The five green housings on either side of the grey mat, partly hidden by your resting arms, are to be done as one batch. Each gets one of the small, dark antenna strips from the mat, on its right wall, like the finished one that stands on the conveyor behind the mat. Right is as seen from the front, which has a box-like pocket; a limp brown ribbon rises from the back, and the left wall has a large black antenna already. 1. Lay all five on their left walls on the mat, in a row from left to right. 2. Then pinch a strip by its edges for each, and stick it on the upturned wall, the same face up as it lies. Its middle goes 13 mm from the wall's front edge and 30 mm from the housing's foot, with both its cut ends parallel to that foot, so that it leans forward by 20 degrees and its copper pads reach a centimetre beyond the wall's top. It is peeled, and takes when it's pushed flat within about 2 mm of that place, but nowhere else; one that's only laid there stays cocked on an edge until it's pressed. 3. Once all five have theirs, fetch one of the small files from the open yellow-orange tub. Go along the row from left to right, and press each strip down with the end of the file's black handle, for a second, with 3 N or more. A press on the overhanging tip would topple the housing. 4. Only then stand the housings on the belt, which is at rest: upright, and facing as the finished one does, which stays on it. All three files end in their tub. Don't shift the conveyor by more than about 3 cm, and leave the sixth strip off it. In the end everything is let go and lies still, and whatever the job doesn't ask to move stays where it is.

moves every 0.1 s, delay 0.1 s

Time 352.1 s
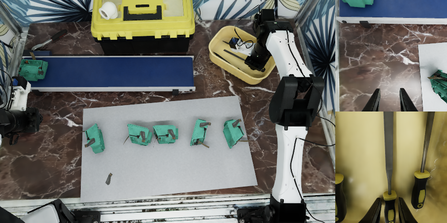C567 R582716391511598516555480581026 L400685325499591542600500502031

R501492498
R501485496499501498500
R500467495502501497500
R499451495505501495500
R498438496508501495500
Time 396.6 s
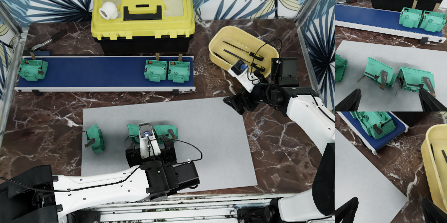C567 R553693352451574546567498575092 L485690310480556580597499524086

R519489490498511498500 L519507496510498505500
R519490489498512498500 L516508498510498505500
R521492487497513498500 L517509500511497504500
R524492484496515498500 L525515500511498505500
R530489482496518498500 L517522505510499506500
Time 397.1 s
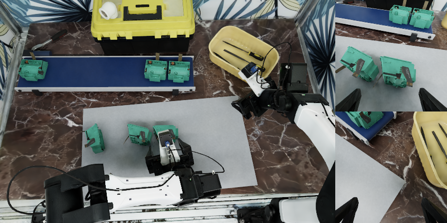C567 R561691346460578548578500563092 L498697309478550584596498527086

R533489479495521498500 L506524512509499507500
R536489476494522497500 L498513513508499506500
R537490475493523497500 L499504510507499504500
R536491475493523497500 L498496508506500503500
R536492474492523497500 L498494506505500504500
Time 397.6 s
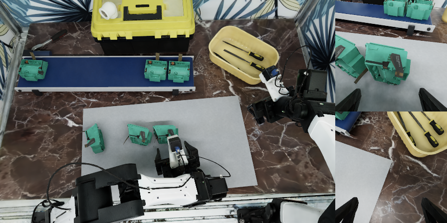C567 R574688339476583550591502541092 L502706310476546585596500528086

R525493481495516498500 L496495505505500504500
R523493483495515498500 L496495505505500505500
R522492486497513497500 L495497504504500505500
R523490487498514497500 L495498502502500504500
R517487492500510497500 L496499501501500503500
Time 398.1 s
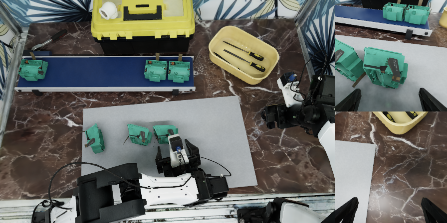C567 R583688331489589545598503520092 L502704311475543587596500528086

R515487494501508497500 L497500500
R514487496501507497500 L498501500
R514485498502507497500
R513484500503507497500 L499501499
R512484500504506497500
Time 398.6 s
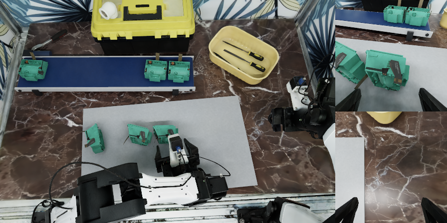C567 R588688327494591541600502509092 L502704312474541587596501528086

R512484500504506497500
R512484500503505497500
R511485501503504497500
R509485503504503498500
R506487504504502498500
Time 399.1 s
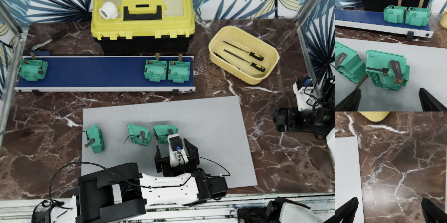C567 R591687326498592540600501503092 L501704312474541587596501528086

R504487505505501498500
R504487506505500498500
R504487506505500498500
R504487506505500498500
R503488505505500498500
R502491504504500498500
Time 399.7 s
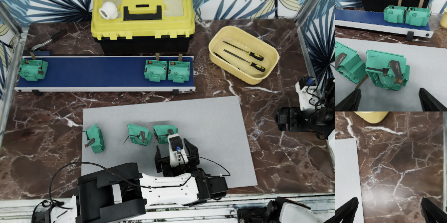C567 R592686326499591541600501501092 L501704312474541587596501528086

R501495503
R501498503
R501499502
hold
hold
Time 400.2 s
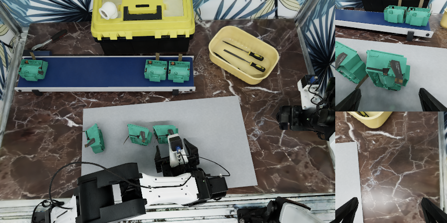C567 R592684326500590544600499501092 L501704312474541587596501528086

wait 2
L501504505
L502506509
L501507513
L501508515
L501507515
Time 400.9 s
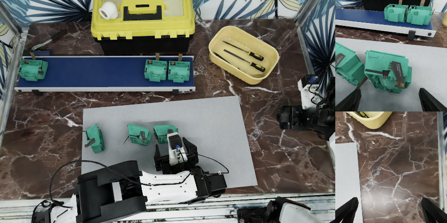C567 R593684327500590544600499501092 L500705313473542587596502528086

L503506514
L503505514
L503504514501501497500
L503502513501501497500
L504500511501501497500
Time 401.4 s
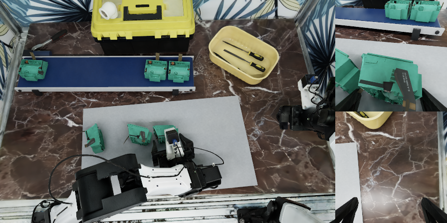C567 R593684327500590544600499501092 L498709318472542586596504529086

L505497509501501497496
L506496507501501496500
L506495506501501496493
L505495505501500496495
L505494505501500496493
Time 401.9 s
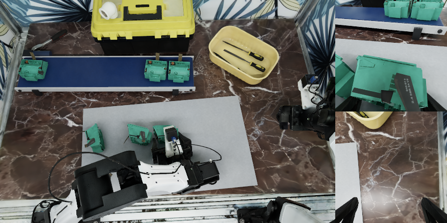C567 R593684327500590544600499501092 L498711320473542586596505528080

L504494504501500497495
L504494504501500497493
L504494504501500497495
L503494504501500497493
L503494503
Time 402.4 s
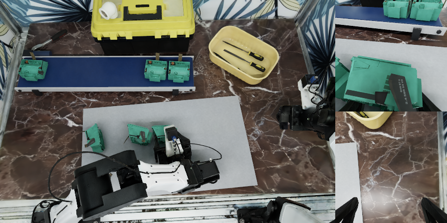C567 R593684327500590544600499501092 L498711320473542587596504528070

L503494502501500498489
L502495501501500498489
L502495501501500498490
L502495501
L501497501
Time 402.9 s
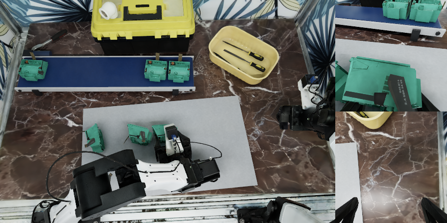C567 R593684327500590544600499501092 L498710321474543587596502528068

L504484499
L508469499
L508470499
L506478499
L499493498
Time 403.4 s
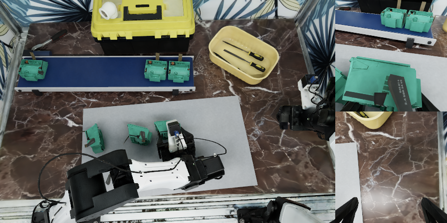C567 R593684327500590544600499501092 L501702322475543587596499528068

L497501497500500504490
L498502497
L499501498
L500501498
L501501498
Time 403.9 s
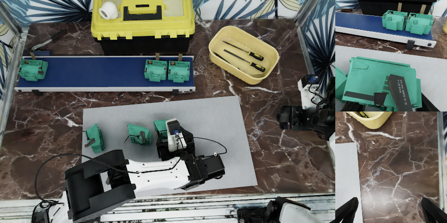C567 R593684327500590544600499501092 L500701322474543586596501529068

L502501499
L502501499
L501502500
L500502501
L500502501
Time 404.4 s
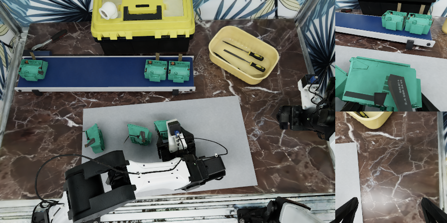C567 R593684327500590544600499501092 L500701321474543587596501528068

hold
hold
hold
hold
hold
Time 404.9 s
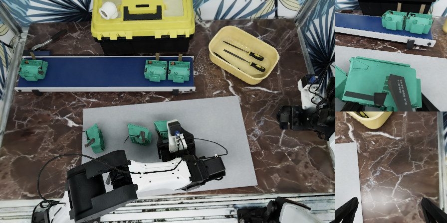C567 R593684327500590544600499501092 L500702321473542587596502528068

hold
L499487503497504503490
L498474505494508506490
L488468510491511509490
L479464514488513510490
L470471519485515511490
L468479520483517513490
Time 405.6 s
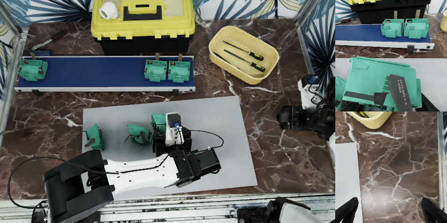C567 R593684327500590544600499501092 L496692324477545586597514519068

L481490512486515510490
L484492512486517509490
L481493514486518510490
L485494509488516506490
L480489514488515506490
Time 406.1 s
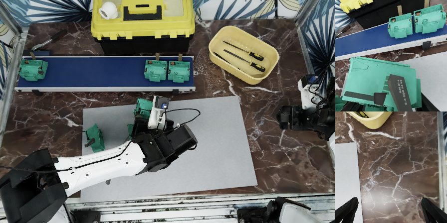C567 R593684327500590544600499501092 L482688330479556580594534501068

L481490515487518506490
L487494510489516504490
L482494513489516505490
L481495514488519506490
L475496517485521508490
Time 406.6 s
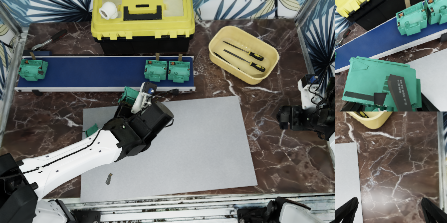C567 R593684327500590544600499501092 L472685336481565574588544484068

L469495519485521510490
L484495510489518506490
L488493511489520505490
L486490515490520505490
L491488514493516501490
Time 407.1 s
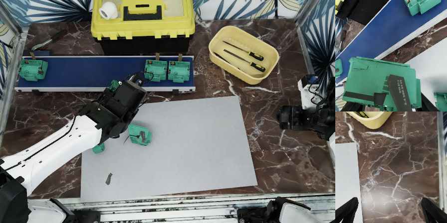C567 R593684327500590544600499501092 L458687341480576562576552461068

L485489517492516503490
L484493517490519505490
L491494514492516502490
L484497516491516504490
L482499516489518506490
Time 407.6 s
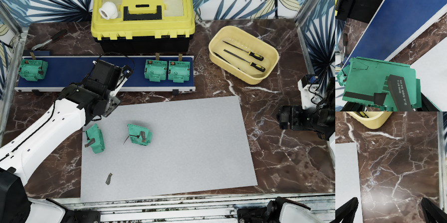C567 R593684327500590544600499501092 L446685347479581555565554446068

L490497515492516503490
L484496518491516504490
L482497518490518505490
L489497516492515503490
L482499517491515504490
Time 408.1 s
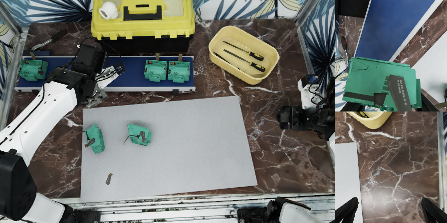C567 R593684327500590544600499501092 L436685353476586546549551429068

L480500517490517505490
L487498515492514503490
L481500517492515504490
L479502518490516506490
L485501516493514503490
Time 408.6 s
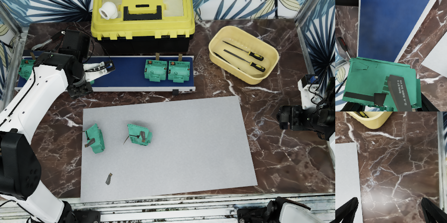C567 R593684327500590544600499501092 L426685358472588537533545417068

L480504518492513504490
L477505518491515506490
L483502518494512504490
L478506519493512505490
L475508518491513506490
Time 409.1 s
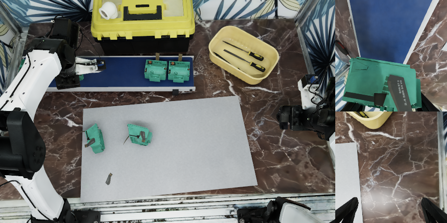C567 R593684327500590544600499501092 L416688365467590530516537408068

L481506518494511504490
L480509517494511504490
L483509514494510503490
L484508518495510503490
L486507515497508502490
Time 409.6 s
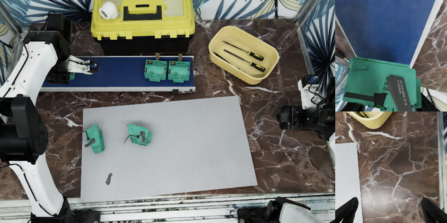C567 R593684327500590544600499501092 L407692370461589524502527404068

L490508510498506500490
L494508508499505499490
L496508509500504498490
L496509509500503498490
L496508509501503498490
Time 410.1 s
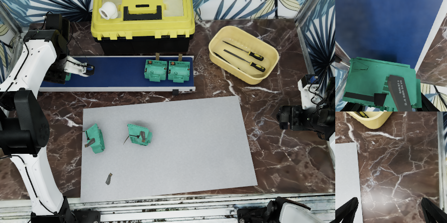C567 R593684327500590544600499501092 L402696372458589520495520402068

L496507509502502497490
L496506510502502497490
L497506509502502497490
L499505509502502497490
L500502508503501496490
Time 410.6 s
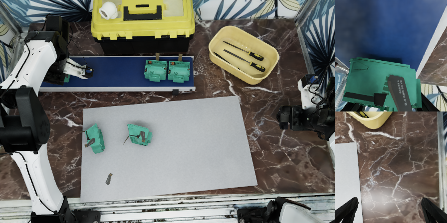C567 R593684327500590544600499501092 L401699372457588519492517402068

L501500508504501496490
L501499508504500496490
L501499508504500496490
L501500507504500495490
L502500507504500495490
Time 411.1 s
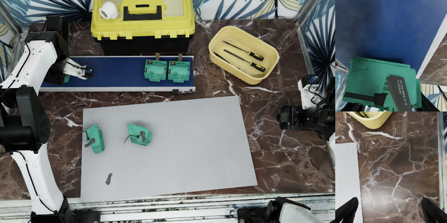C567 R593684327500590544600499501092 L400699373457588519491517402068

L503500505503500496490
L503500503502501497490
L503500501
L502500500
hold
